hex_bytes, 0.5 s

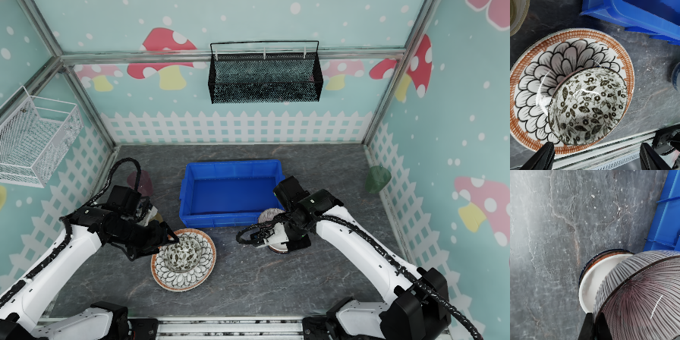R 83 724 338, -21 97 14, -28 -20 94, 3. L -259 739 327, 46 87 15, 85 -48 19, 68. Camera 884, 0 77 64, 100 0 0

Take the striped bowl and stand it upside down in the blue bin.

9CE8DE8556BCB9A96CFFF84D9E47F14B7905752452
